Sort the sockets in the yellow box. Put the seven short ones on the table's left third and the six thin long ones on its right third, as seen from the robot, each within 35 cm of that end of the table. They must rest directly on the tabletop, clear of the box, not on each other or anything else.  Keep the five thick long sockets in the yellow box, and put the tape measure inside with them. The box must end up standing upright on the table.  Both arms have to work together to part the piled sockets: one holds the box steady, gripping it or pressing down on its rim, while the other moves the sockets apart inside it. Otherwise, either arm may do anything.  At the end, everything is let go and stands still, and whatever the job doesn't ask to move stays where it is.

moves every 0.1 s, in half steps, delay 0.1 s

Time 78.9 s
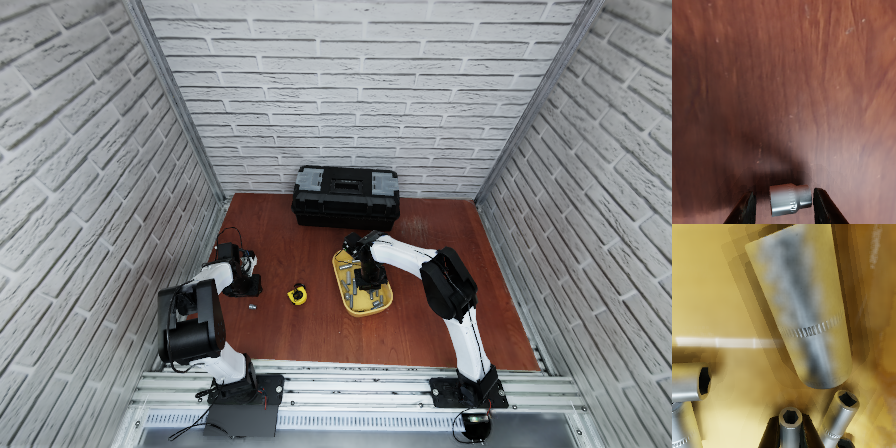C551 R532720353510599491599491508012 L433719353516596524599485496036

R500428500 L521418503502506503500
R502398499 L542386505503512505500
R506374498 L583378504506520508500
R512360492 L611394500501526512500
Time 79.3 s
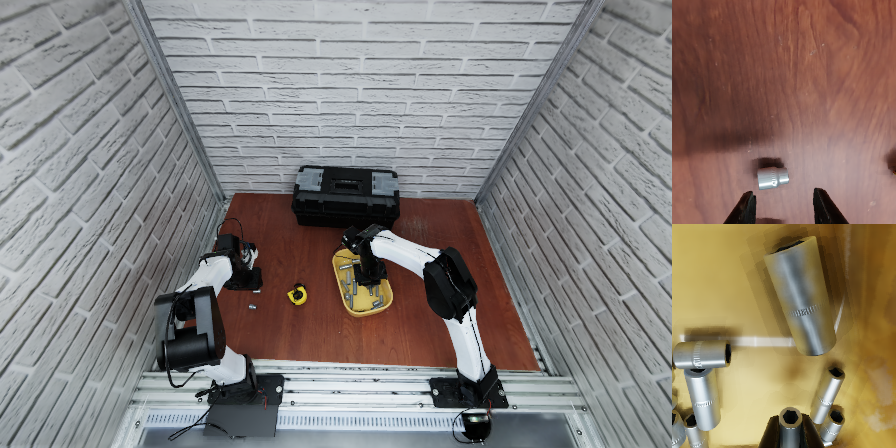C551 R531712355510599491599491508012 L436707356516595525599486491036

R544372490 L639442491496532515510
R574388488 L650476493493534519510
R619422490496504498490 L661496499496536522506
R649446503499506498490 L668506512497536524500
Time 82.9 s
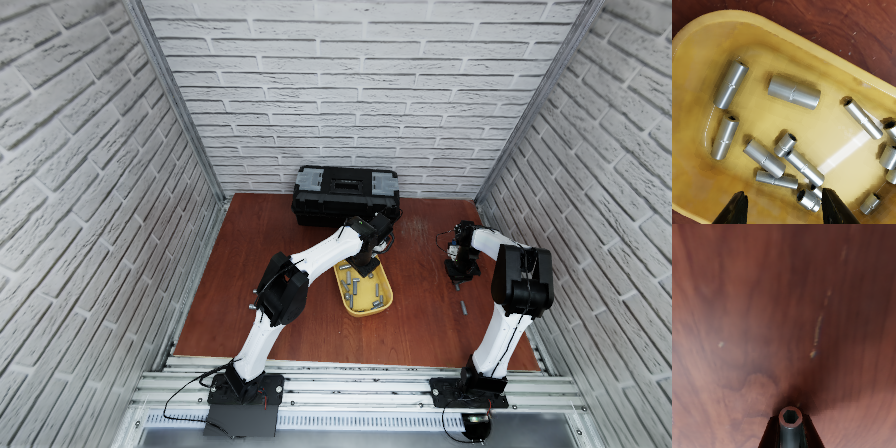C551 R609720362509599490600491499011 L523698363506598517565509424046

R497500499500500500514 L498534501500502500492
R497500499500500500510 L498566501
L497594499498504501500
L499590503
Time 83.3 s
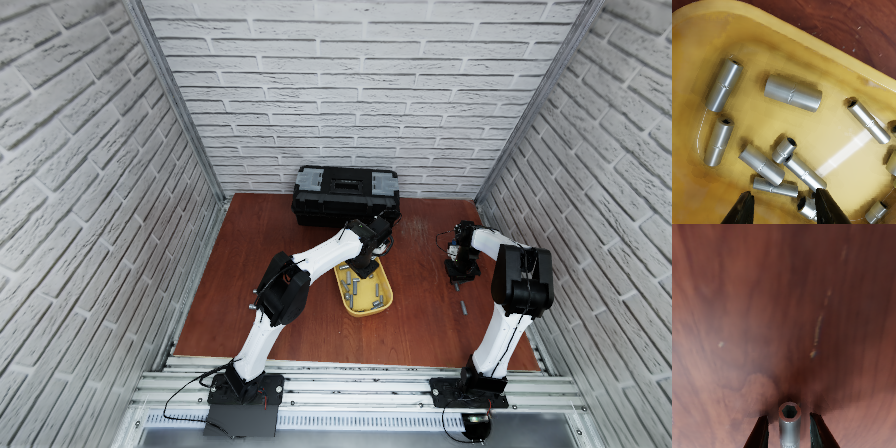C551 R609720362509599490600491499024 L522704363505599516564509424039

L504578507
L507554510504500495500
L507536510506500494500
L504526509504500495500
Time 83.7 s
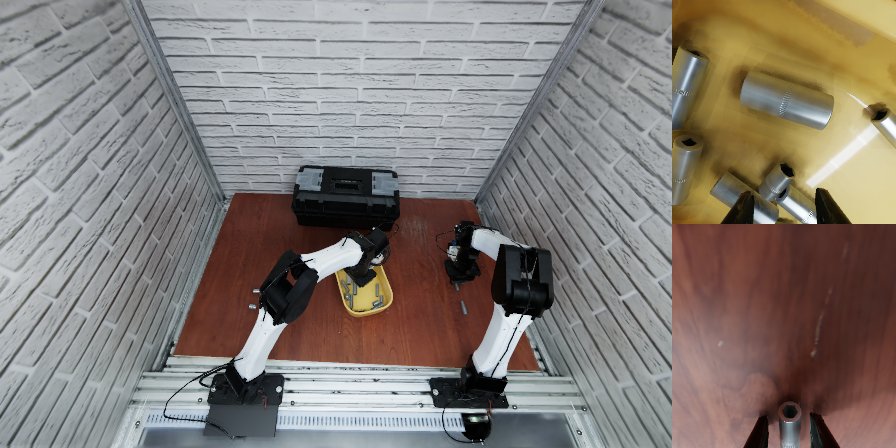C551 R609721362509599490600491499024 L522715362505599516563509423039

L501526504
L497524502
L494526499
L494524499
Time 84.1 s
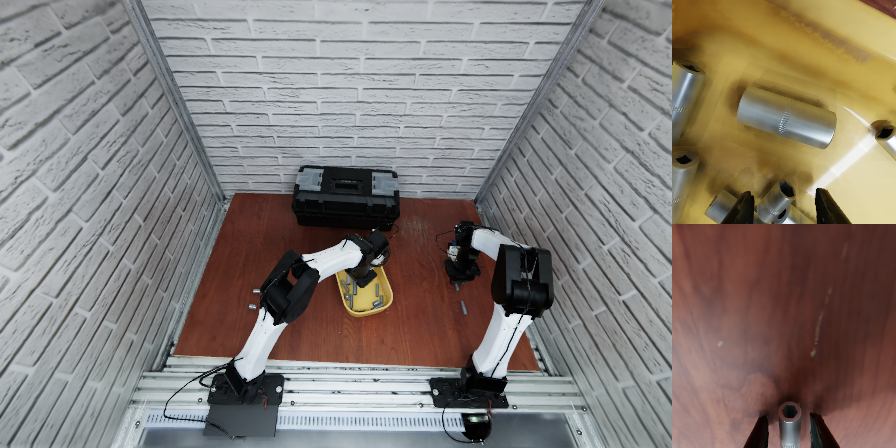C551 R609721362509599490600491499024 L523717363507598517563509423039

L494522499
L493518497
L493516497
L491514497
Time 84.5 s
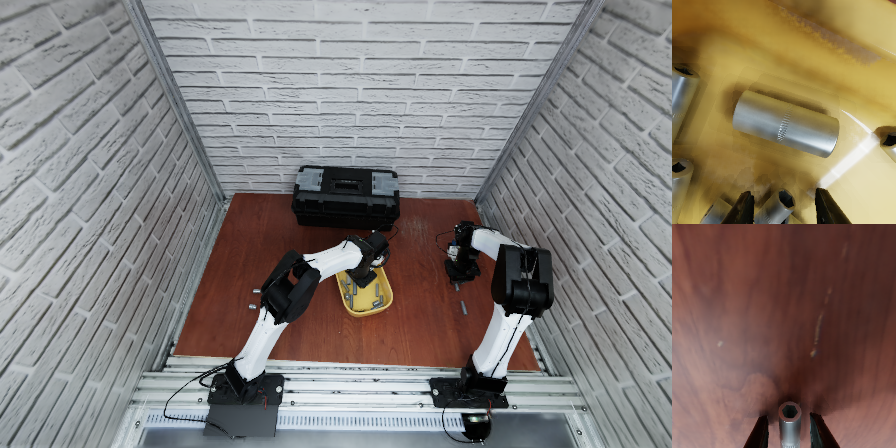C551 R609721362509599490600491499024 L523718363507598517563509423039

L491512497
L491514497
L495510496
hold
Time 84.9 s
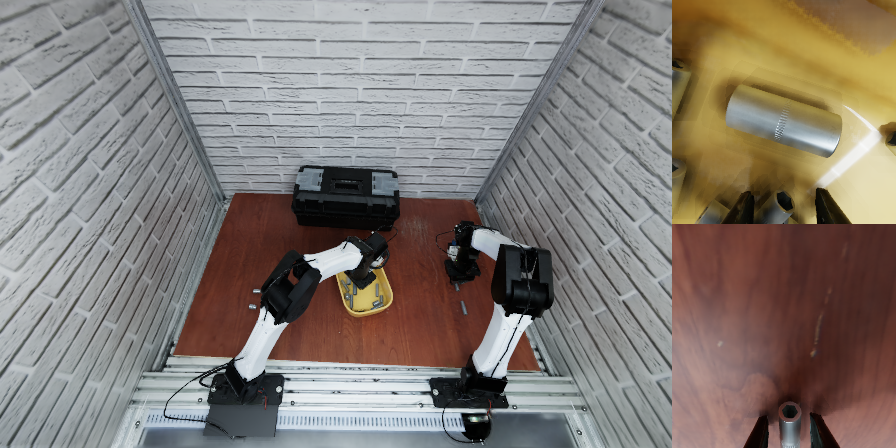C551 R609721362509599490600491499024 L523720363506598517563509423039

hold
hold
L500502500500498500469
L500502500500500500469
L497502499498498501485
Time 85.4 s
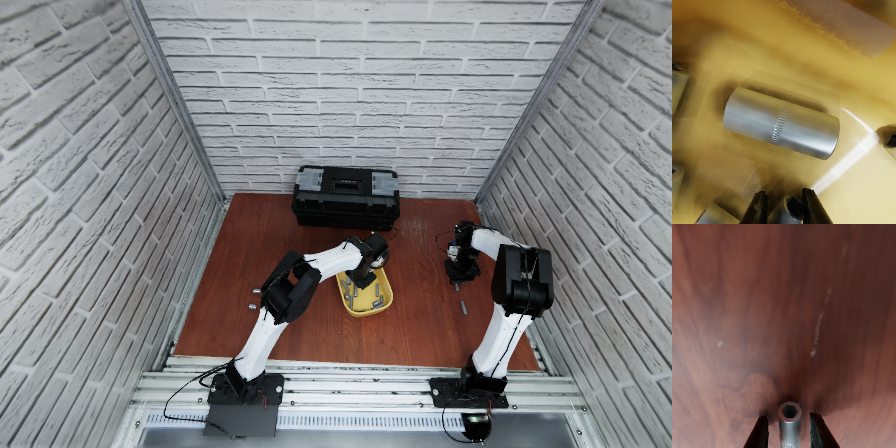C551 R609721362509599490600491499024 L523720363507598517563509423020

L492502496498498504491
L494502494498498504491
L494502494498500504491
L493502497
L493502497
L496502498
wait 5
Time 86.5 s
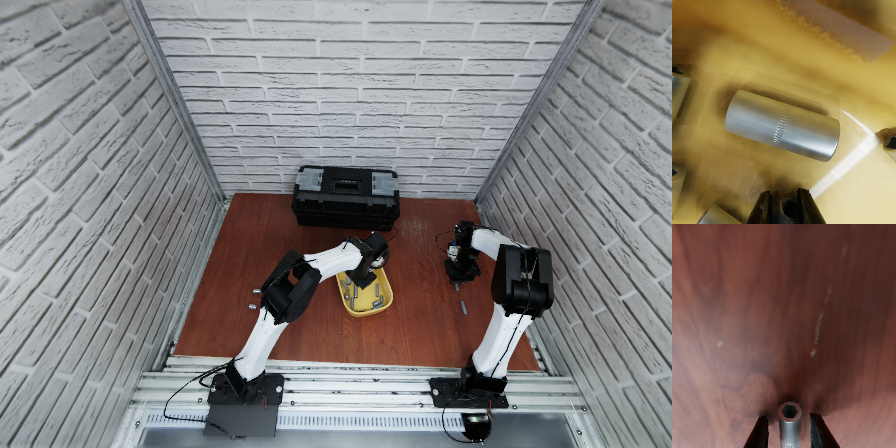C551 R609721362509599490600491499024 L523720363507598517563509423018

hold
hold
hold
hold
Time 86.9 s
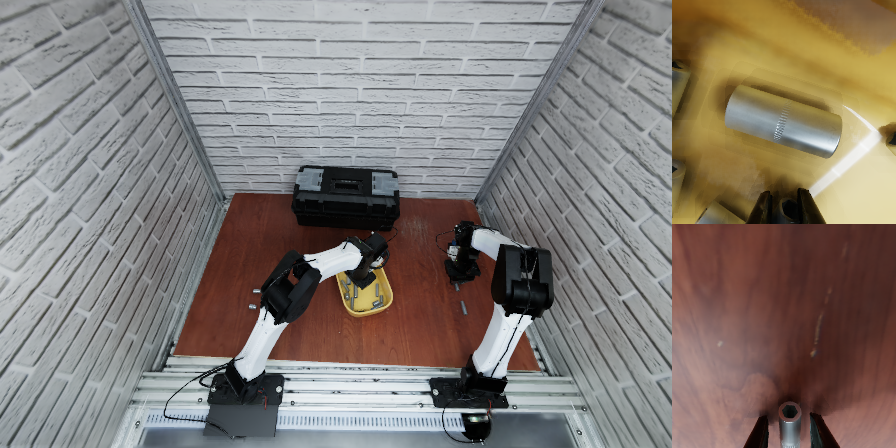C551 R609721362509599490600491499024 L523720363506598517563509423018

R500480500 L501484502
R500464500 L501468502
R480428499504500499500 L504434502
R464392500509500499500 L510398508504500495490
R424372498515502497500 L502372511506496491490
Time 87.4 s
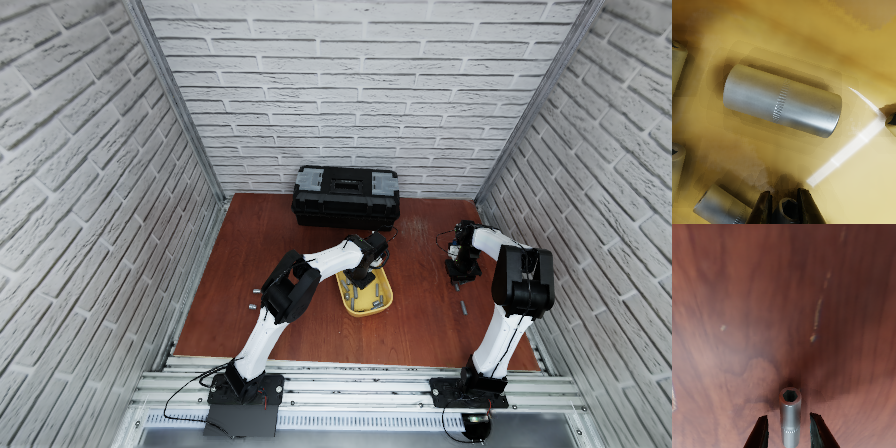C551 R608717361509599489600491499024 L521717362503599514563509422018

R393372492518504498500 L490360510506494491490
R362410478516506499518 L455368504504486492490
R346444469517512500518 L425370510506478491490
R336474468521516498510 L389394515508466490490
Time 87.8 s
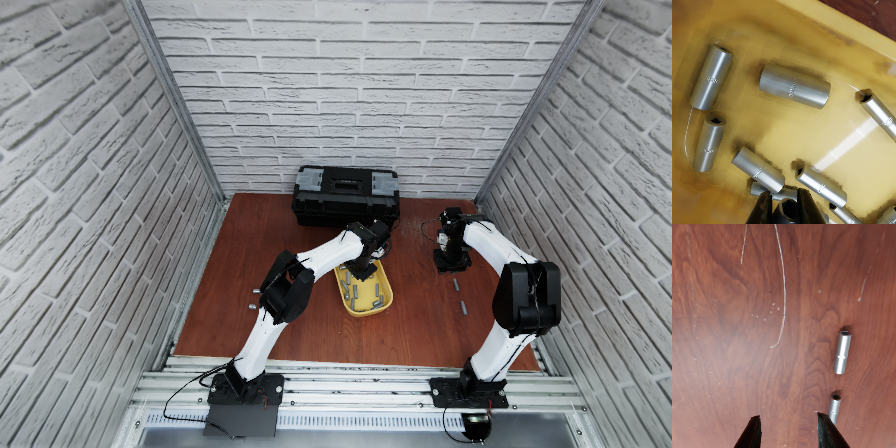C551 R590699361509600501600491501037 L519705363502599513564509424018

R332490466523520499500 L367420518508458490490
R337496477528522498500 L345450513507452493490
R345494489532524498500 L340460517509450492490
R365492500533526499500 L334462523513448491490
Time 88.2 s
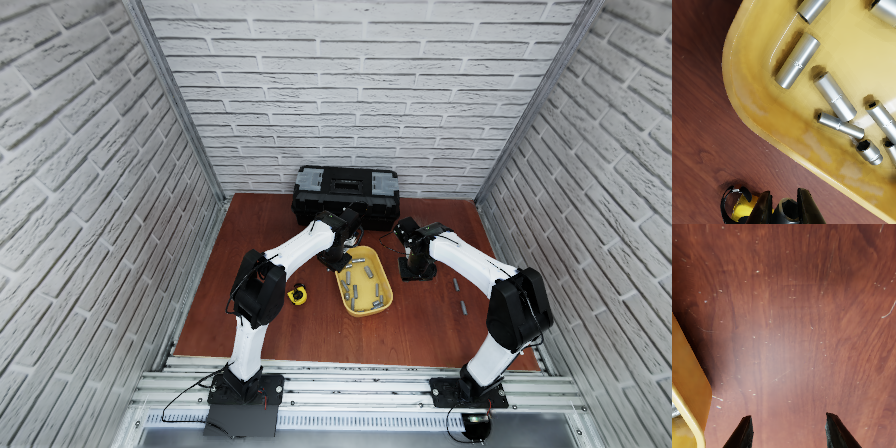C551 R560698353510599509600490501042 L496698364497599510579508439018

R379494507530524499500 L335456532518446490490
R409498518526522499500 L338456535520448491490
R434500520521520498500 L339460534522448493490
R469500521516516499500 L349480530523454494490
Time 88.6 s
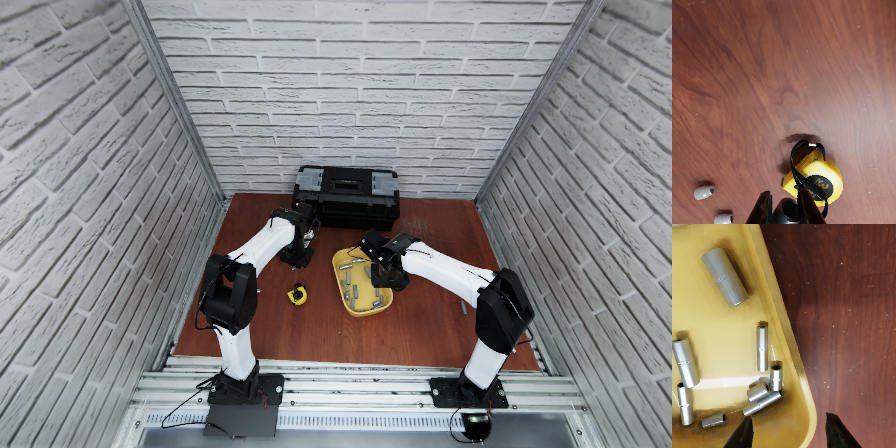C551 R541698349510598519599491494042 L466697366494600507593508465018

R486496522513512498500 L357498527522458497490
R495496521511508498500 L379524529522466497490
R496496519508504497500 L396544532523472499490
R495498518508502497500 L431554534524482500490
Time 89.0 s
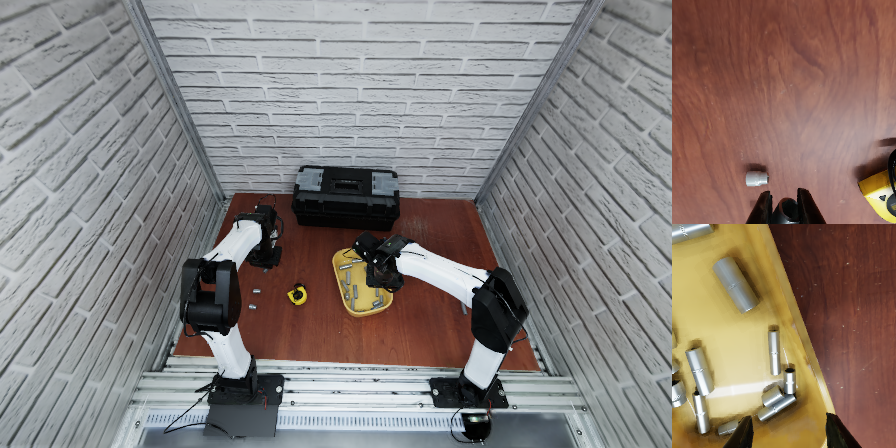C551 R539698350511597521599491488042 L442703366492600506599508490018

R493498519508500497500 L455562537524490500490
R494498516506500498500 L479552541524496500490
R495500511 L490540538522500500490
R496500505 L493522539522500500490
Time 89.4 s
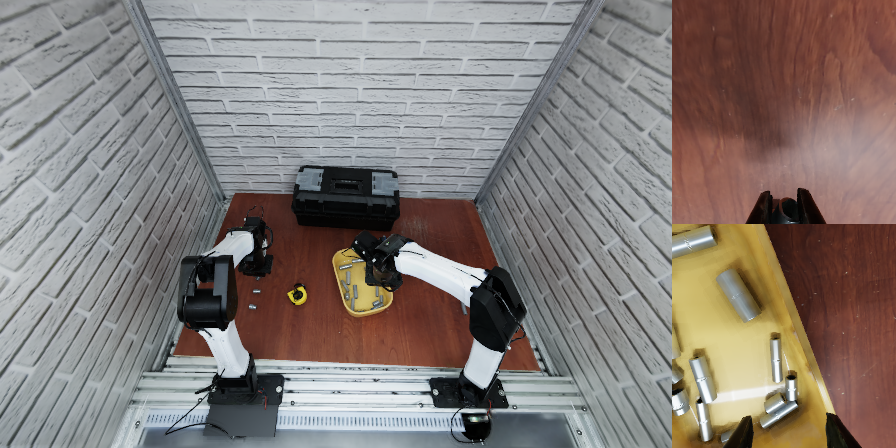C551 R538698352512597523599491487042 L435715365492599507600509497018

L494512538522500500490
L495508532519500499490
L496506527514500500490
L495502525514500500490
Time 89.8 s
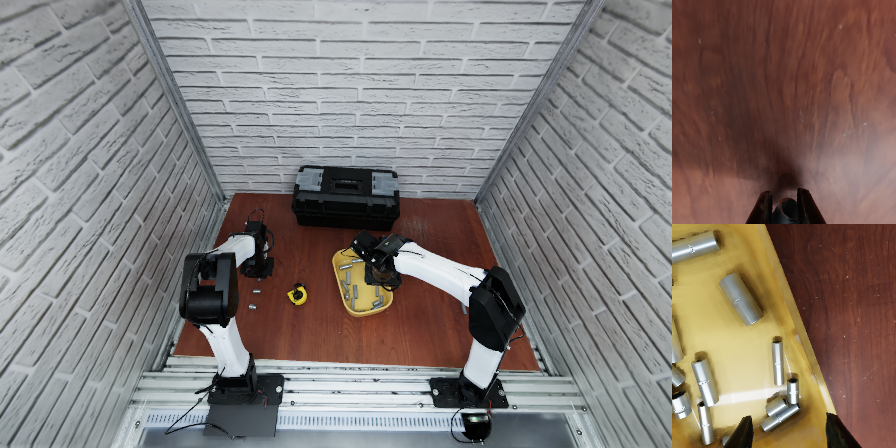C551 R538698352512596524599491487042 L435720367491599510600509497018

L496498522514500500490
L495494521514500500490
L495490521513500501490
L496490519513500501490
